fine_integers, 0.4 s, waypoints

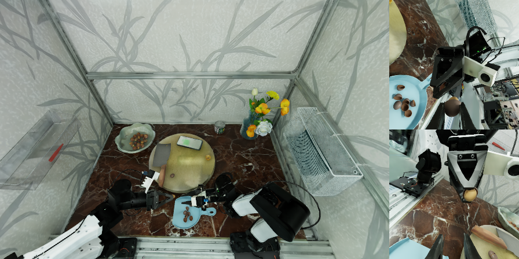R 148 -12 150, -5 99 -10, 89 9 45, 27. L 141 46 197, 13 -97 -21, -47 -25 85, 18. Camera -112 -62 888, 67 -1 -75, -3 -100 -2
14798,-1163,15026,-9515,-16504,-14497,2720,14084,4556,19731,17754,-3547,4695,1789

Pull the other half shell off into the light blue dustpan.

15068,-1428,18287,-8644,-15384,-15698,2748,14109,4523,19686,17800,-3588,4717,504
